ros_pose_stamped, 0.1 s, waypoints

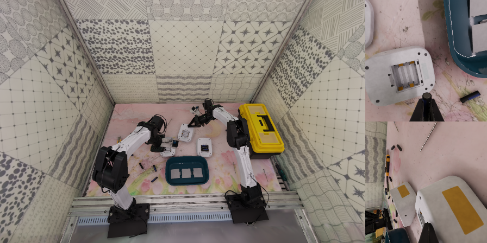R 482 -58 64, -5 83 -56, 27 -53 -81, 0. L 300 125 101, 3 -26 -96, -97 22 -9, 9. Camera -110 63 902, 60 -7 -80, -9 -100 2
right_pose: {position: {x: 0.4823, y: -0.0580, z: 0.0636}, orientation: {x: -0.873, y: -0.129, z: -0.042, w: 0.468}}
right_gripper: {position: 0.0000}
left_pose: {position: {x: 0.2999, y: 0.1251, z: 0.1011}, orientation: {x: 0.615, y: -0.777, z: 0.113, w: 0.072}}
left_gripper: {position: 0.0091}

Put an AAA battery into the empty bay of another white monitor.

right_pose: {position: {x: 0.4820, y: -0.0616, z: 0.0549}, orientation: {x: -0.883, y: -0.123, z: -0.040, w: 0.450}}
left_pose: {position: {x: 0.3472, y: 0.0621, z: 0.1141}, orientation: {x: 0.560, y: -0.801, z: 0.173, w: 0.122}}
left_gripper: {position: 0.0000}
